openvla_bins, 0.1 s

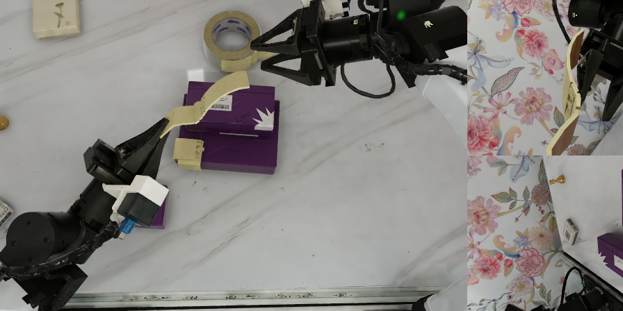R 42 -138 671, -91 7 41, 39 52 76, 37. L -87 -33 599, 63 -78 -3, 70 54 47, 1. Camera 851, 0 -35 -94

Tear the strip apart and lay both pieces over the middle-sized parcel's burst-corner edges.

129 131 123 125 127 130 96 128 128 128 128 128 128 0
